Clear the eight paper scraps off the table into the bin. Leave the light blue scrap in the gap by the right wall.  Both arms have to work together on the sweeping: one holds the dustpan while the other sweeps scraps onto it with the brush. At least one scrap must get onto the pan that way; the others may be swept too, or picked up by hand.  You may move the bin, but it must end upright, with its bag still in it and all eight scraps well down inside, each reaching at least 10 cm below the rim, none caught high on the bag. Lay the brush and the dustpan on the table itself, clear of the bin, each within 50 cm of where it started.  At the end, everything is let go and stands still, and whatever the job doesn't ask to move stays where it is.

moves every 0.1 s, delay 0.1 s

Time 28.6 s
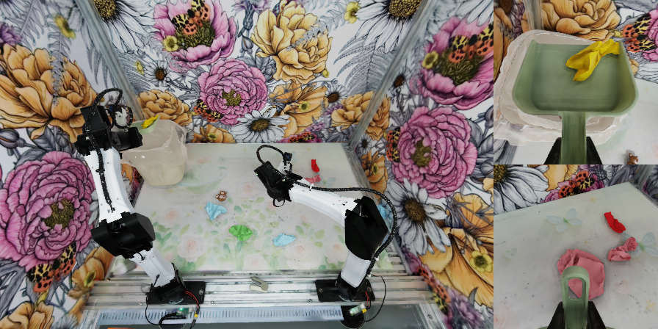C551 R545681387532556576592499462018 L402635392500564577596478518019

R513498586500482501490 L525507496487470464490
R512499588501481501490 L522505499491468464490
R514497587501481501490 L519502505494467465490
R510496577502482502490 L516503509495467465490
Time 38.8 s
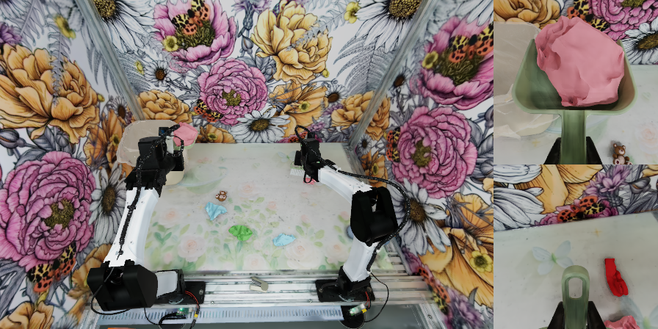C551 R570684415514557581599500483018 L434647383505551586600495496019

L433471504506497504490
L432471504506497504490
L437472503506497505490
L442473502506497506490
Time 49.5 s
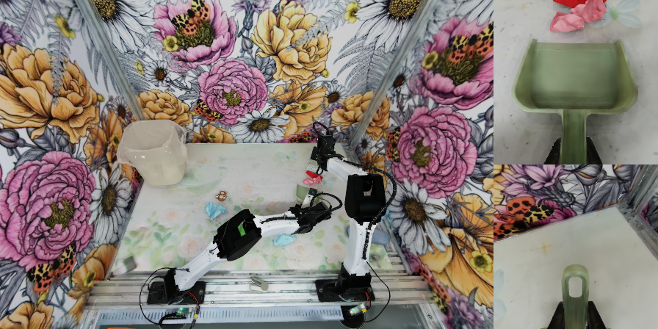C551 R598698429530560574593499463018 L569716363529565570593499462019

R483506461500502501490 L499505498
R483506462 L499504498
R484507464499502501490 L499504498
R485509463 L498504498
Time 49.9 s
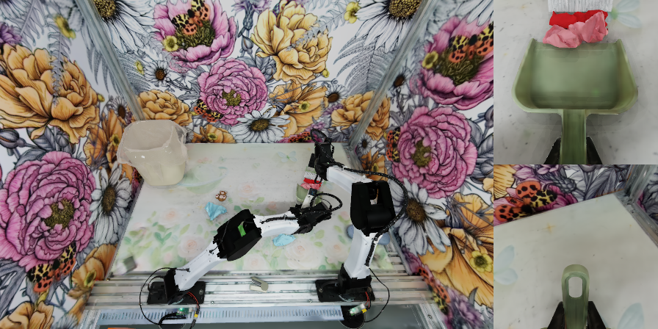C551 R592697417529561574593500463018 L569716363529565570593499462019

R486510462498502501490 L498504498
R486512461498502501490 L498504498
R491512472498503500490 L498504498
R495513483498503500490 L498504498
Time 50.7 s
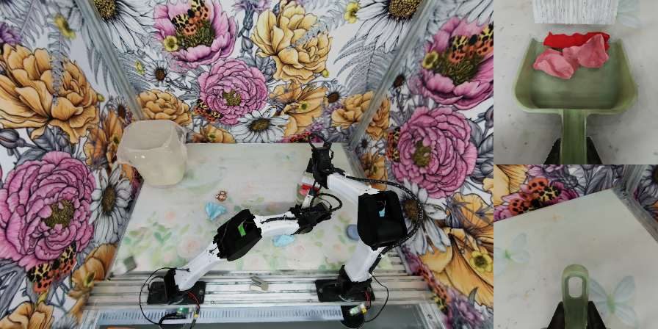C551 R588688409529558576593503462018 L569716363529565570593499462019

R511498522498500496490 L498503499
R503522508493498496490 L498503499
R499534499490498497490 L498503499
R498533498491498498490 L498503499
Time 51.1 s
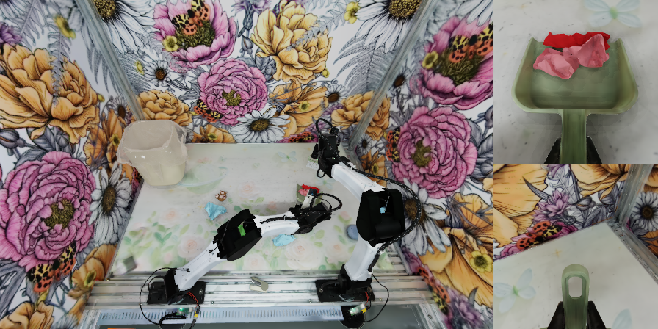C551 R592677417532551580592505461018 L569716363529565570593499462019

R498531499492499499490 L498502499
R498530499492499499490 L498502499
R498527498493499499490 L498502499
R498517498495499500490 L498502499
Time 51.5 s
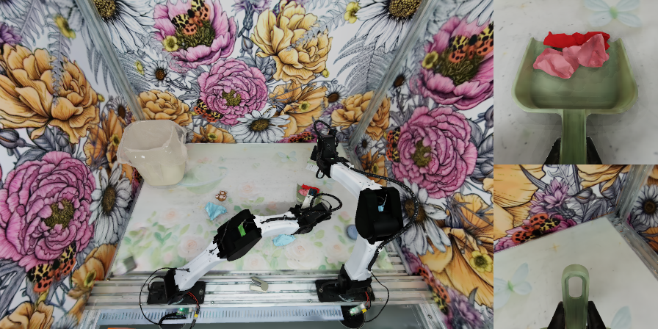C551 R592682417532554578592502461018 L569716363529565570593499462019

R498507498 L498502499
R499504498 L498502499
R499503498 L499502499
R500503498
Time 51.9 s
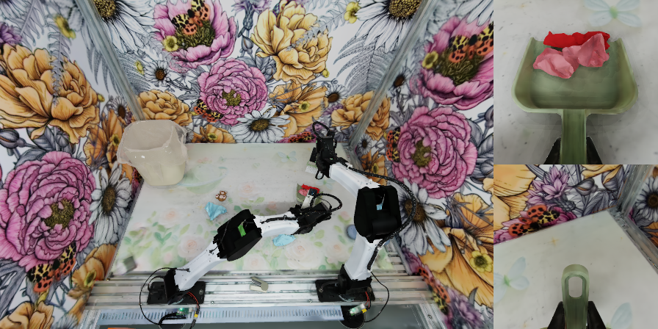C551 R592684417531556576592501462018 L569716363529565570593499462019

R500502499
hold
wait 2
R497508493
R494516486
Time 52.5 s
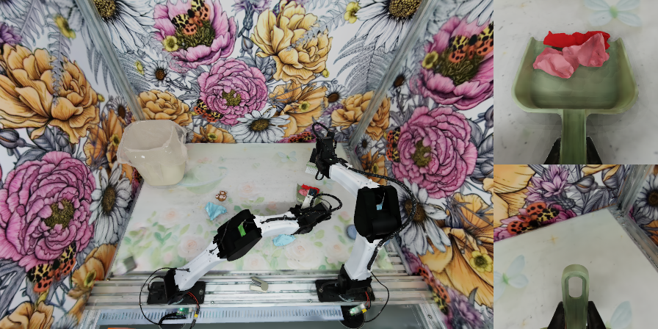C551 R592686416531557576592500462018 L569716363529565570593499462019

R495526487
R496523495504501500490
R495507500509501501490
R495501501509502501490
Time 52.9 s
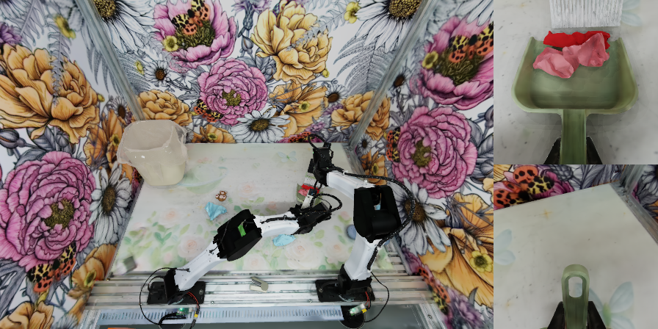C551 R591698411531562572593497463018 L569716363529565570593499462019

R492499491505502501490
R488498481500502502490
R485499470497501503490
R484499463495501503490
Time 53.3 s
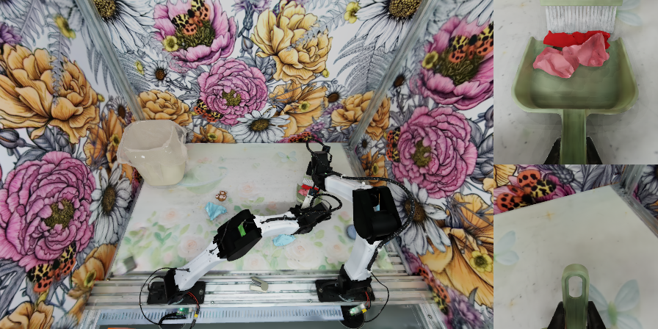C551 R589699408531559575593500462018 L569716362529565570593499462019

R490498471496501502490
R496498482497502501490
R505489500498502500490
R510479513
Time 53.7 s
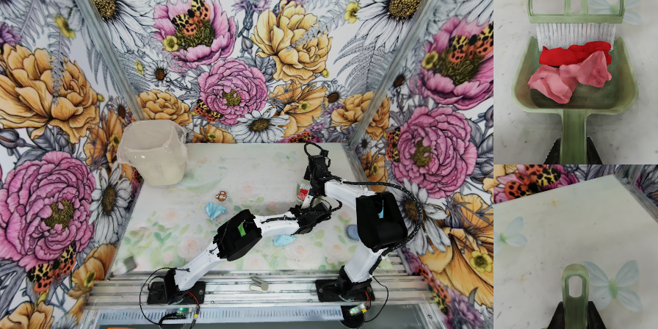C551 R585699402529561574593501463018 L569717362529566570593499462019

R516466530501502499490 L500487500501500500490
R521455547505501498490 L500475500503499499490
R521460548505501498490 L500463500510499496490
R518468541504500497490 L500451500517500492490
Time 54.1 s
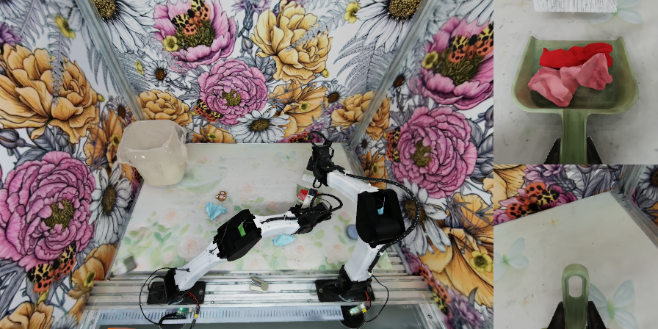C551 R590689412530559575592502461018 L569716362528566569592501462019

R510481524501499497490 L484437504523499489490
R504489512 L473421512526497485490
R502493504 L458406524524494482490
R502493504 L452393534521492479490
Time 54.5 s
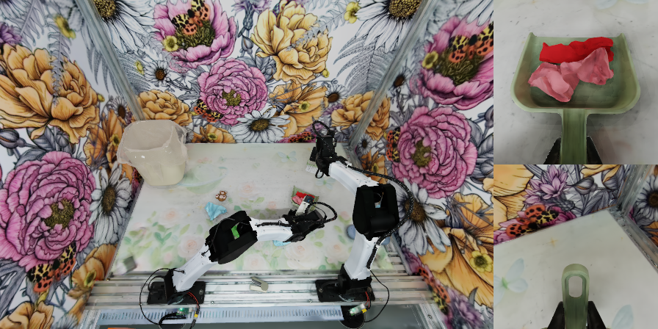C551 R593685418531557576592501461018 L559717356527563573589512457019

R502491505 L446384542520490476490
R502491505 L443381546519488474490
R502491505 L441387542518490475490
R502494504 L441397536516491477490
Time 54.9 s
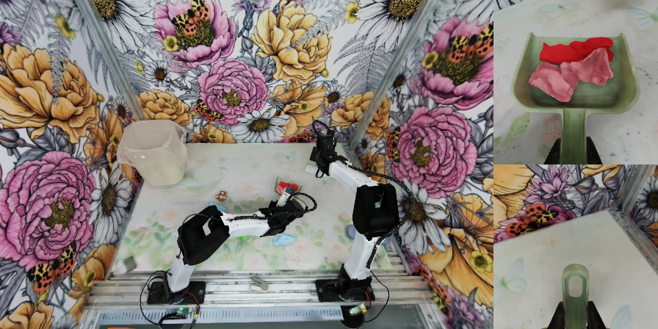C551 R593684419531557576592500462018 L538701362524559577591513462019

R501497502 L440403532515492479490
L438405531515493481490
L435408529515493483490
L432411528515493485490
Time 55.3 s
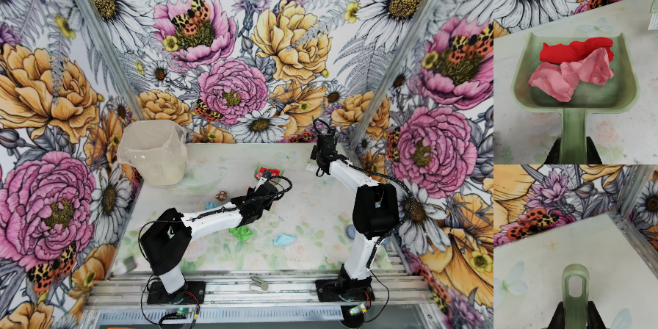C551 R593683420532557576592500462018 L516685369523556580594508467019

L431414527515494486490
L430416525515494487490
L429417523515495488490
L430417522515495489490
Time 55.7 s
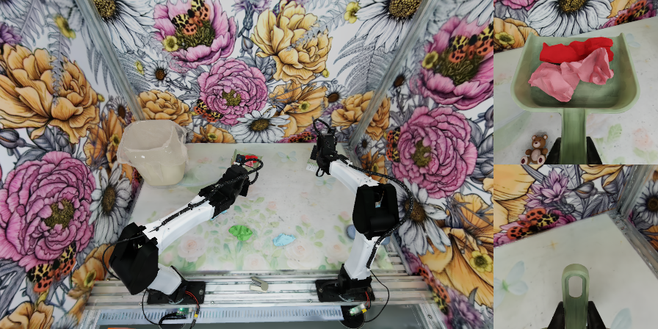C551 R593683420532557576592500462018 L492672376520555581596505473019

L430415521516495490490
L431409522518496490490
L429409520520496491490
L428411517521495492490
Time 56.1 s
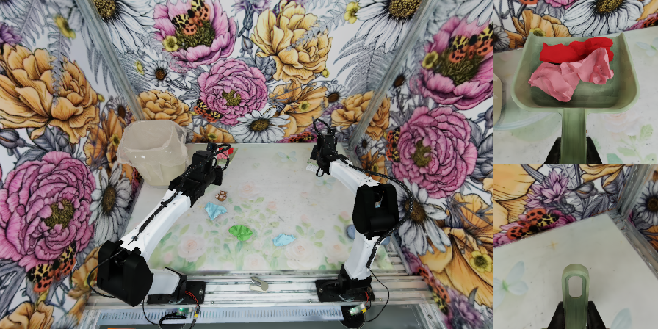C551 R593683420532557576592500462018 L468664381515559579598501480019

L431418513520495495490
L434423511520496496490
L436428509520496498490
L434435510519495500490
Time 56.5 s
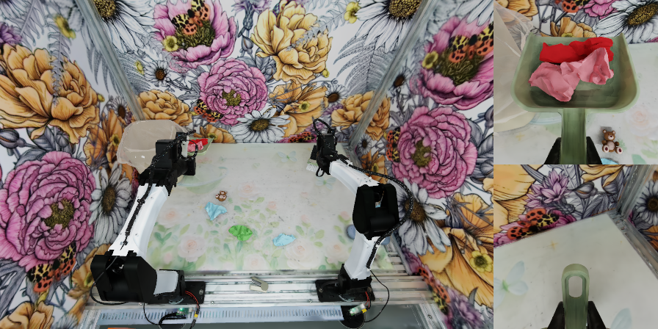C551 R593683420532557576592500462018 L444655383512559580599496488019

L434443510518494502490
L432447510517493503490
L427449508516491505490
L418451507515487507490
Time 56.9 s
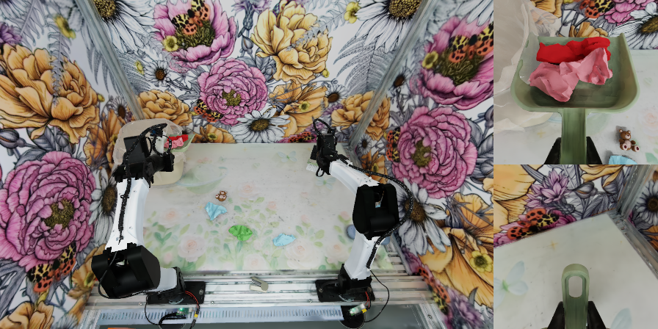C551 R593683420532557576592500462018 L428652384516559579599490488019

L407454506514481510490
L396459506512475513490
L401462507512471516490
L407466507512468519490
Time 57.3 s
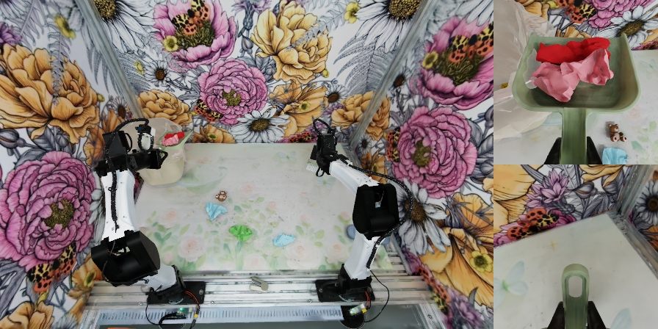C551 R593683420532557576592500462018 L423647384532556577595479476019

L411470506512466521490
L413472506511466521490
L413472507511465520490
L414472507511465520490
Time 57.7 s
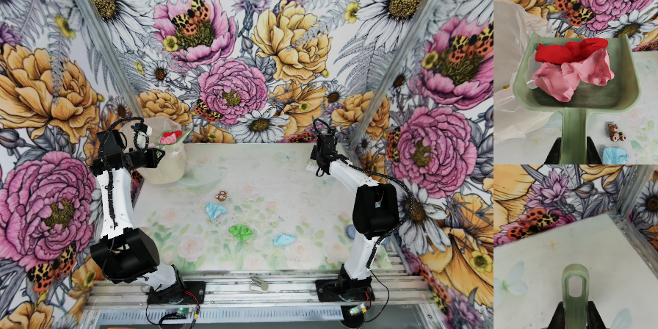C551 R593683420532557576592500462018 L421646384533554577594479474019

L414472507511465520490
L414472507511465520490
L414472507511465520490
L414472507511465520490
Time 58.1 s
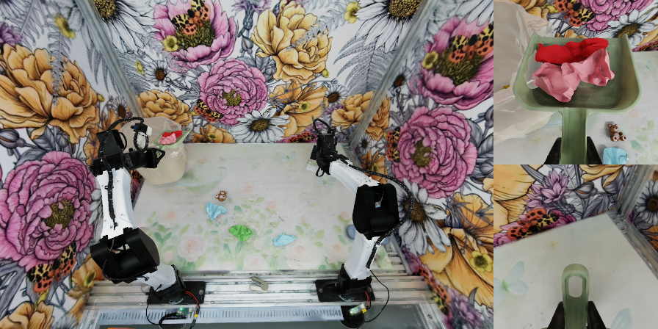C551 R593683420532557576592500462018 L421646384533554577594479474019

L414472507511465520490
L414472507511465520490
L414472507511465520490
L414472507511465520490
L500500500500500500490
hold
L496499500
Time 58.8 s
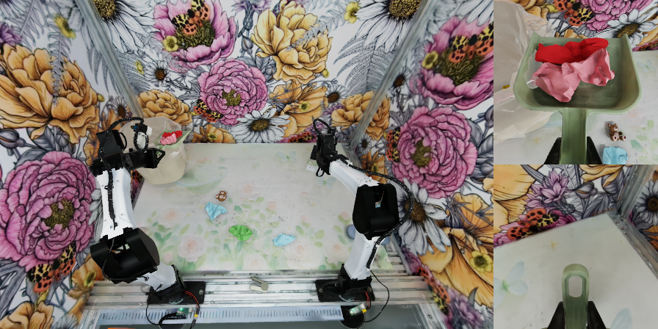C551 R593683420532557576592500462018 L422648383535556575594477473019

L488490504505495504490
L483482507509493507490
L482480508510493508490
L482480508510493508490
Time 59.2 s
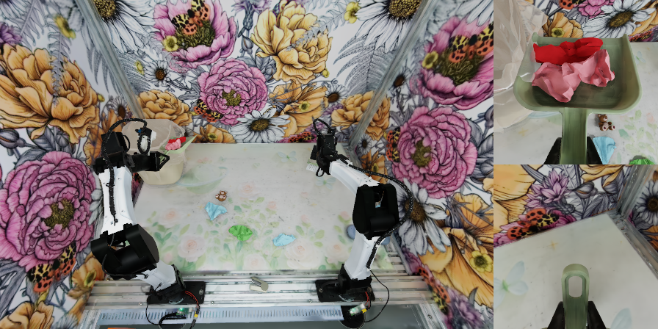C551 R593683420532557576592500462018 L425651382540559570591470472019

L482480508510493508490
L483480508510494508490
L484481509510494507490
L485484509509495506490
L488487509507496505490
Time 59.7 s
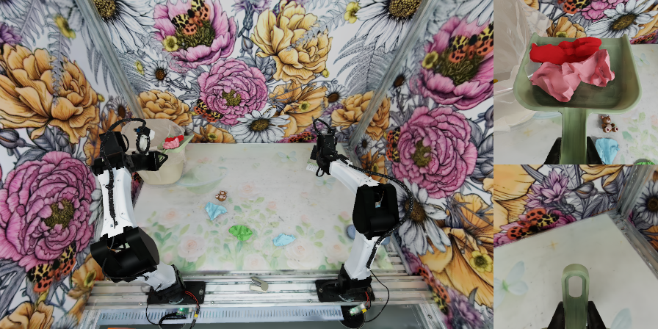C551 R593683420532557576592500462018 L424649381537558573593474474019

L489489508507497504490
L491490506505497504490
L492491506505498503490
L492491506505498503490
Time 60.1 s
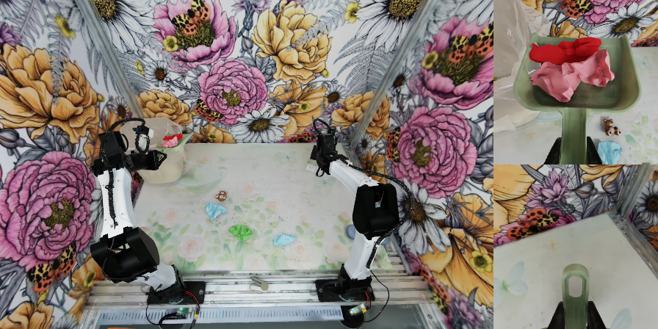C551 R593683420532557576592500462018 L423649382536557574593475474019

L492491506505498503490
L493493505504498503490
L495496503502499502490
L497499501
